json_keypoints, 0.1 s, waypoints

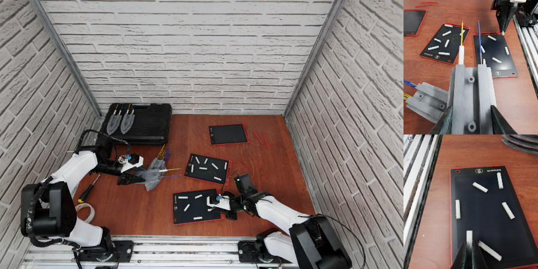R 149 -115 57, 2 77 -64, 100 0 3, 5. L 256 184 155, 5 -81 -58, -100 -7 1, 42. Camera -134 -58 910, 63 0 -78, 0 -100 1
{"right": {"points": [147.3, -207.0, 134.1, 136.6, -114.9, 56.9, 161.9, -114.9, 57.6]}, "left": {"points": [249.6, 281.3, 224.1, 225.0, 181.4, 155.1, 286.6, 185.8, 154.3]}}

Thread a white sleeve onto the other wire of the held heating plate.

{"right": {"points": [172.0, -192.3, 182.8, 160.8, -101.4, 104.6, 180.8, -101.3, 104.4]}, "left": {"points": [250.4, 281.3, 224.4, 245.8, 183.3, 154.5, 265.8, 184.6, 154.2]}}
